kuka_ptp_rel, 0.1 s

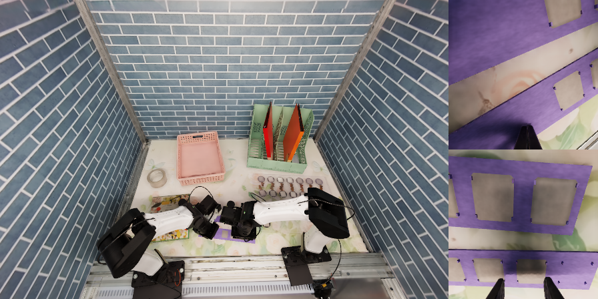R joints 68 96 54 -45 0 81, 103 -46 26, 1 3 -100, -22 -98 -3, 35. L joints -50 85 36 -29 17 -17, 124 83 15, -10 -34 -93, -56 -76 34, 0. Camera -139 68 891, 66 -8 -75, -11 -99 1

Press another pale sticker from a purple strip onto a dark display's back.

R: PTP_REL {A1 0.06, A2 0.09, A3 -0.04, A4 0.03, A5 0.03, A6 -0.11}
R: GRIP(35.8)
L: PTP_REL {A1 0.00, A2 0.07, A3 -0.05, A4 0.13, A5 0.00, A6 0.00}
